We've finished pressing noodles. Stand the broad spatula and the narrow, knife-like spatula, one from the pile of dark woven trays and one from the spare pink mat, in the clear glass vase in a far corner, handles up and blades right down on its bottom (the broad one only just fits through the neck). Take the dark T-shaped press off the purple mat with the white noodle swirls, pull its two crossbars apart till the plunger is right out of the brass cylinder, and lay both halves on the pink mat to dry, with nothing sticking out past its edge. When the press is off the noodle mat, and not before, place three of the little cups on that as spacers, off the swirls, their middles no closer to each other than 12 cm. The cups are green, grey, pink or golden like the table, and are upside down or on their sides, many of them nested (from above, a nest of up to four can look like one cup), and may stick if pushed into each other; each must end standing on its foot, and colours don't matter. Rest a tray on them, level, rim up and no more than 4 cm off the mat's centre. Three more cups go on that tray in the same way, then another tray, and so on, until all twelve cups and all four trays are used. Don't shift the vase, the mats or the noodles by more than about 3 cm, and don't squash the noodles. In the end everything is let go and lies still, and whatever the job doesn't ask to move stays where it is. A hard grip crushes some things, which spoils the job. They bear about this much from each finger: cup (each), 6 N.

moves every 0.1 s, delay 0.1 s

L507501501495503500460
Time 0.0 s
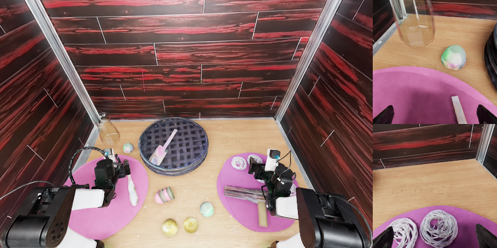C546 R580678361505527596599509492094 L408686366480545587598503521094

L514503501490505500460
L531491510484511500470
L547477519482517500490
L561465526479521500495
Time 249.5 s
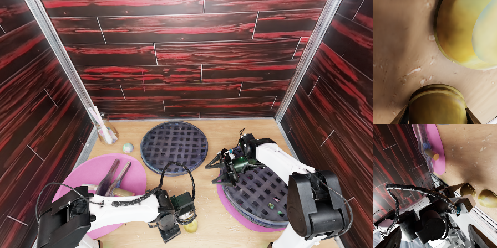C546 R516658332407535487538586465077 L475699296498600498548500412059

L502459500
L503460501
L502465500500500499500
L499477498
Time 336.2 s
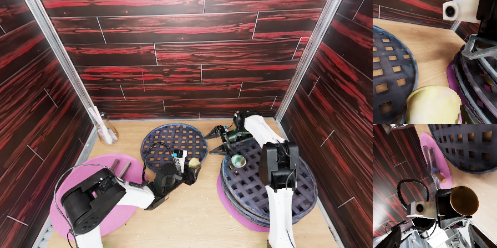C546 R517658366407535487537586466077 L505676357567524570572457445058

L513440528515497479500
L506454517511497485500
L502467511508498489500
L500476508505498492500
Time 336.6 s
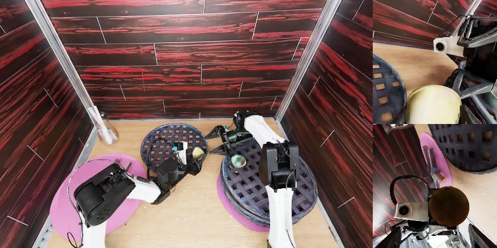C546 R517658366407535487537586466077 L509667363568506573567452442058

L500477508505498493500
L500477508505498493500
L500477508505498493500
L500479507504498494500
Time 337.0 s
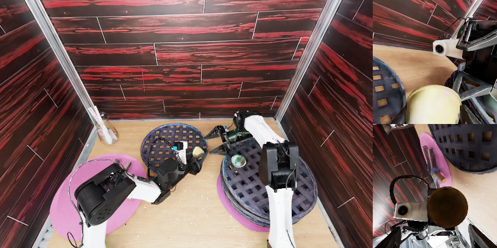C546 R517658366407535487537586466077 L509665364568504574566452442058

L500486505503499495500
L499493502502500498500
L499497500
hold
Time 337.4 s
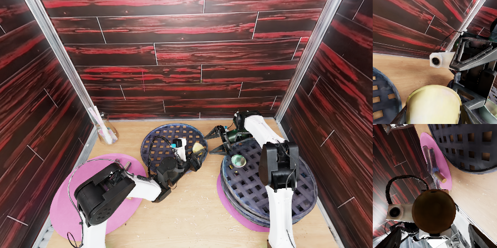C546 R517658366407535487537586466077 L509661366567498575564450442058

L501502499
L501502499
L501502499
L501502499
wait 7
R495501502
R491502504500502499500
R483505504
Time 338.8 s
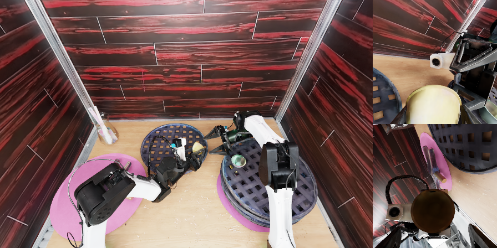C546 R517659367407535487537586465077 L509661366567498575564450442058

R474505502
R471502501504500500500
R472502500505499501500
R480500502505500501500
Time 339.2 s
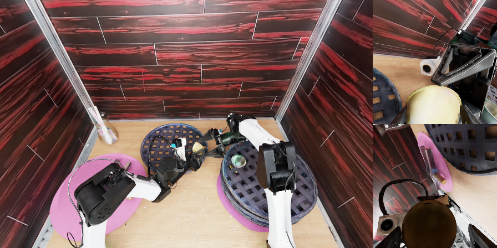C546 R509662365408536485538584463077 L509661366567499575564451442058

R487500503505500501500
R493498504504500501500
R496495504504500501500
R497494503504500500500
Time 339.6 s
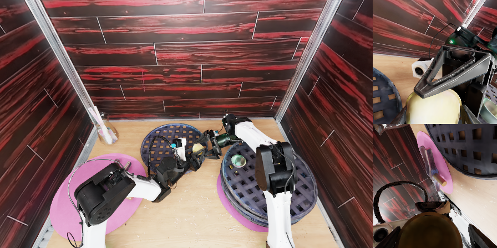C546 R506663365408535486538585463077 L509661366567499574564451441058

R497495502504500500500
R497495502504500500500
R497495502504500501500
R497495501503500501480
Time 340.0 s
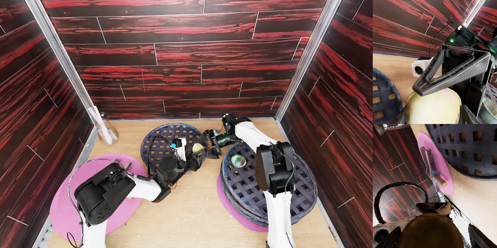C546 R506663366408536486538585464077 L509661366567499574564451441058

R499497501502500500480
R499499500501500500490
hold
hold
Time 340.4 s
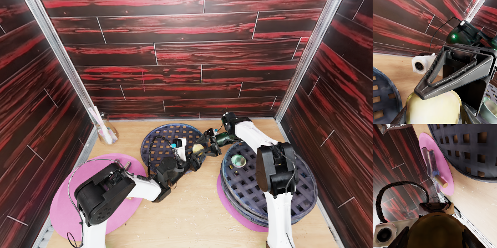C546 R506662366407536487538586466058 L509661366567499574564451441058

hold
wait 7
R500500500500500500506
R500500500500500500506
R500500500500500500496
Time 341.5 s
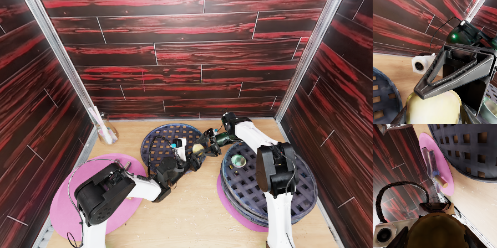C546 R505662366407536487538586466064 L509661366567499574564451441058

R501500501500500500493
R502500501
R502500501
R502500501
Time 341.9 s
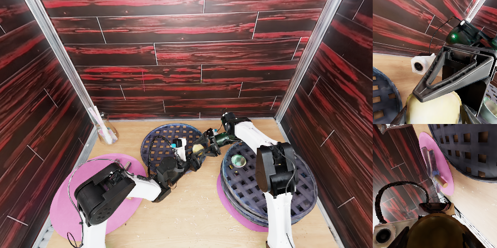C546 R505662366408536487538586466058 L509661366567499574564451441058

hold
L500499500500500499517
L500499500500500499518
L500499499500500499510
R501500501 L499499499
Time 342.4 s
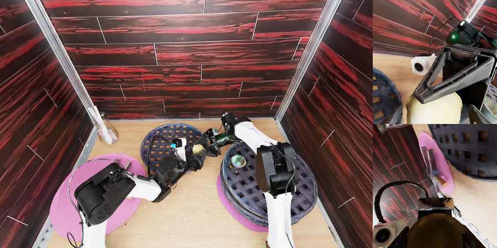C546 R505662365408536487538586466058 L509661366567499574564451441076

R506500505502499499500 L495499494
R512500510503499498500 L492500490499500500500
R528497514509501494500 L486502481497500505500
R543500514512504490500 L481497475495501509500
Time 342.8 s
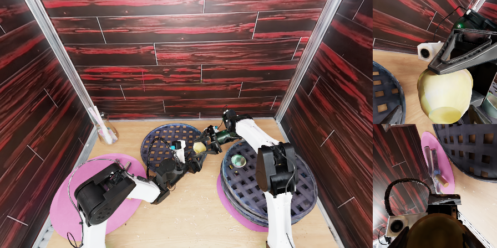C546 R508658368408537489539588473058 L507666363567504574566451443076

R560492506519507483500 L476490468492502517500
R571477499526509479500 L473490465488503525500
R577459492532510475500 L471496460483505532500
R579453491535510473500 L469508456479507538500
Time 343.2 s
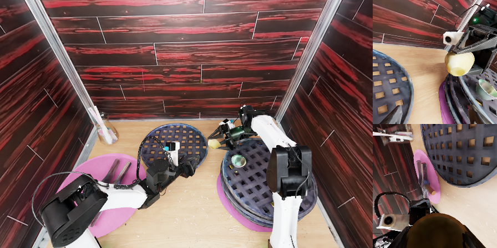C546 R529652369416553508552584487058 L498657355566517573572458445076

R581463493532510469500 L469516453476508541500
R582477495528511467500 L468515452475510541500
R586497498525513464500 L470510454477510537500
R589509500525514462500 L470505456479510533500
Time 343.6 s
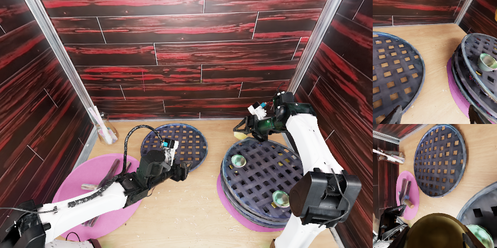C546 R554637365438568539575566505058 L491654345559549564580474446076

R592521502525515459500 L476504464483508525500
R595526506525515457500 L481502471487506518500
R595528507523516457500 L486502478492505512500
R594527508521516458500 L491500484495504507500
